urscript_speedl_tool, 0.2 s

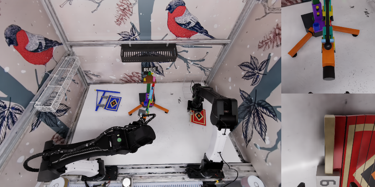R 386 839 529, 0 100 0, 96 0 -27, 45. L 3 622 316, 23 56 80, 95 2 -30, 28. Camera 876, -1 76 65, 100 1 0

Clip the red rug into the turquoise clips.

speedl(in_tool([0.001, -0.002, 0.016, 0.00, 0.00, 0.00]), a=5) # right
rq_move(127) # right
speedl(in_tool([0.000, 0.000, 0.000, 0.00, 0.00, 0.00]), a=5) # left
rq_move(174) # left
